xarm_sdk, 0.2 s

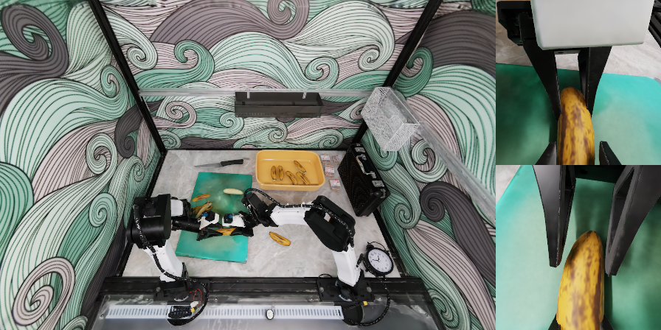R 221 128 27, -13 74 -66, 99 15 -2, 24. L 218 179 45, -3 -91 -42, -100 0 6, 30. Camera -134 62 892, 65 0 -76, 0 -100 0
right.set_servo_cartesian([221.5, 127.7, 27.0, -178.5, -48.4, 97.8])
right.set_gripper_position(216)
left.set_servo_cartesian([217.9, 179.1, 45.0, 172.3, -65.2, -83.2])
left.set_gripper_position(276)

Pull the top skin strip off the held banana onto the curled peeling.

right.set_servo_cartesian([221.5, 127.6, 27.0, -178.5, -48.3, 97.8])
right.set_gripper_position(188)
left.set_servo_cartesian([220.0, 177.2, 43.6, 172.4, -65.6, -83.2])
left.set_gripper_position(280)
